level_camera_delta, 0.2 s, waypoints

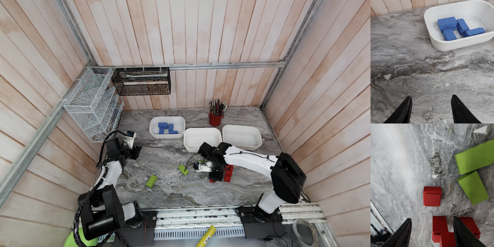R 138 823 309, -1 100 -2, 19 2 98, 55. L -301 771 459, 20 63 75, 97 0 -26, 51. Camera 897, -2 78 63, 100 2 0

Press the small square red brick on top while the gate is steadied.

R498506502502501498499 L500500500500500500501
